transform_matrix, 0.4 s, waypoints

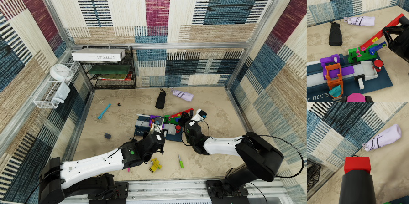R 370 -124 159, 98 1 -19, -13 -67 -73, 16. L 229 37 218, 80 -37 -46, -42 -91 1, 18. Camera -109 69 863, 63 0 -78, -2 -100 -1
right matrix: 0.135 -0.133 0.982 0.370 -0.738 -0.674 0.010 -0.124 0.661 -0.726 -0.189 0.159; gripper: 0.016
left matrix: 0.426 -0.416 0.803 0.229 -0.185 -0.909 -0.373 0.037 0.886 0.010 -0.464 0.218; gripper: 0.018

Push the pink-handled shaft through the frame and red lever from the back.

right matrix: 0.130 -0.151 0.980 0.372 -0.734 -0.679 -0.008 -0.118 0.667 -0.718 -0.199 0.148; gripper: 0.011
left matrix: 0.425 -0.415 0.805 0.229 -0.184 -0.910 -0.372 0.037 0.886 0.010 -0.463 0.218; gripper: 0.012
